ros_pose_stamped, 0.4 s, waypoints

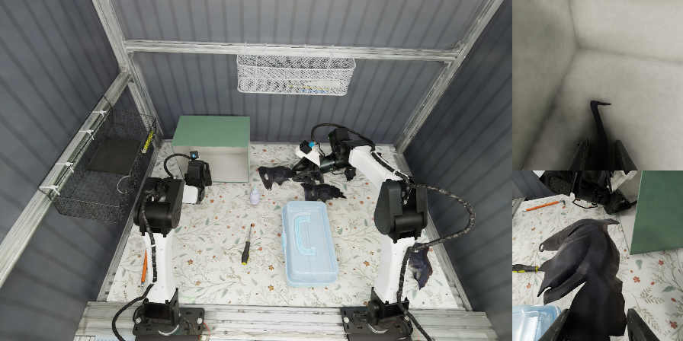R 433 -94 173, 2 87 -48, 99 -10 -14, 45. L 558 293 21, 83 15 -53, 18 -98 -1, 20. Camera -114 58 877, 62 -1 -78, -1 -100 1
right_pose: {position: {x: 0.4326, y: -0.0945, z: 0.1733}, orientation: {x: -0.661, y: -0.552, z: -0.335, w: 0.382}}
right_gripper: {position: 0.0454}
left_pose: {position: {x: 0.5577, y: 0.2928, z: 0.0207}, orientation: {x: -0.872, y: -0.077, z: -0.481, w: 0.046}}
left_gripper: {position: 0.0196}

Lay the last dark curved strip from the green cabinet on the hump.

right_pose: {position: {x: 0.4326, y: -0.0944, z: 0.1734}, orientation: {x: -0.661, y: -0.552, z: -0.335, w: 0.383}}
right_gripper: {position: 0.0346}
left_pose: {position: {x: 0.5592, y: 0.2935, z: 0.0212}, orientation: {x: -0.869, y: -0.078, z: -0.486, w: 0.046}}
left_gripper: {position: 0.0104}
